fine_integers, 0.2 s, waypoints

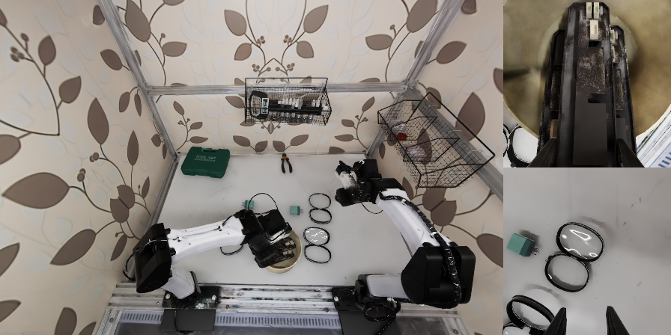R 325 -273 170, 45 15 -88, 29 -96 -1, 31. L 137 36 118, 10 -18 -98, -89 -46 -1, 49. Camera -145 48 887, 66 4 -75, 1 -100 -4
32487,-27318,17019,-29361,-4391,-7434,3083,13659,3612,11813,25913,-15692,2695,4855

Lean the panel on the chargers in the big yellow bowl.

32477,-27293,17052,-29357,-4393,-7462,3028,13569,4027,11664,26035,-15766,2347,3880
